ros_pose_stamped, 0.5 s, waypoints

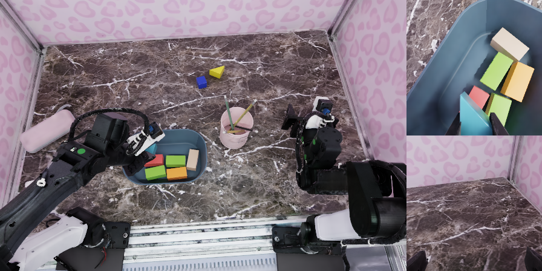R 369 -310 110, 98 -4 -21, -5 -100 -5, 94. L 216 155 102, 32 -46 -83, -83 -56 0, 28. Camera -47 -10 851, 40 1 -92, 3 -100 0
right_pose: {position: {x: 0.3686, y: -0.3104, z: 0.1100}, orientation: {x: -0.778, y: 0.035, z: -0.627, w: 0.003}}
right_gripper: {position: 0.0941}
left_pose: {position: {x: 0.2163, y: 0.1550, z: 0.1022}, orientation: {x: 0.845, y: -0.447, z: 0.261, w: 0.136}}
left_gripper: {position: 0.0276}

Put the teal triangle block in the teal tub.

right_pose: {position: {x: 0.3687, y: -0.3104, z: 0.1102}, orientation: {x: -0.778, y: 0.035, z: -0.628, w: 0.003}}
left_pose: {position: {x: 0.2121, y: 0.1550, z: 0.0523}, orientation: {x: 0.847, y: -0.447, z: 0.253, w: 0.135}}
left_gripper: {position: 0.0124}
